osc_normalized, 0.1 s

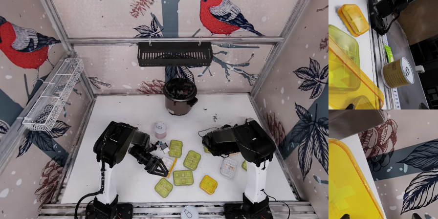R 299 -360 79, 26 -95 -17, -29 -24 92, 58. L 151 57 81, -55 -81 -19, -49 13 86, 59. Camera -133 59 872, 65 0 -76, 0 -100 -1

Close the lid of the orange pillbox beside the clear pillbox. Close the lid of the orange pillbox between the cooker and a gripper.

[0.008, 0.005, 0.007, 0.055, 0.029, 0.012, -0.32, 0.006, -0.002, 0.004, 0.056, -0.017, 0.065, -0.32]
